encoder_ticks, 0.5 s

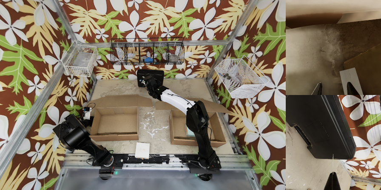R joints 41 125 108 -19 41 -40, 515 -6 206, 88 -10 -46, 37 -46 81, 0. L joints 49 99 39 -4 44 41, 297 467 30, 73 -23 -65, -14 -97 19, 38. Camera -103 47 878, 59 4 -80, 2 -100 -4
2509,3466,3278,1831,2511,1589,0,2605,3171,2491,2002,2552,2513,38

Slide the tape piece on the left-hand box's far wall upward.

2571,3513,3499,1385,2467,2029,0,2585,3200,2519,1933,2608,2554,38
